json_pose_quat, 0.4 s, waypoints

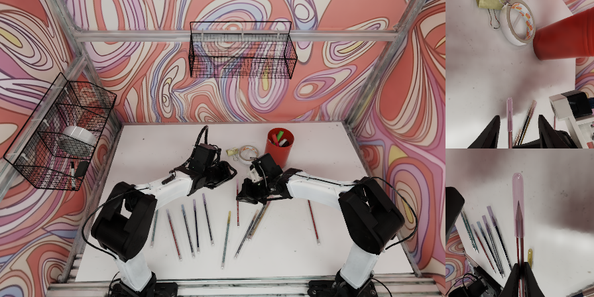R 300 -1 69, 12 62 -78, -9 -77 -63, 5. L 376 32 109, 43 -62 -66, 2 -72 69, 43. Camera -117 64 875, 63 -1 -78, -1 -100 0
{"right": {"position": [0.300, -0.001, 0.069], "rotation": [0.333, -0.940, 0.061, -0.043], "gripper": 0.005}, "left": {"position": [0.376, 0.032, 0.109], "rotation": [0.362, 0.906, 0.090, 0.199], "gripper": 0.043}}

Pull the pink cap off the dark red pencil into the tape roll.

{"right": {"position": [0.313, 0.010, 0.101], "rotation": [0.374, -0.923, 0.041, -0.075], "gripper": 0.000}, "left": {"position": [0.388, 0.020, 0.098], "rotation": [0.366, 0.903, 0.090, 0.208], "gripper": 0.044}}
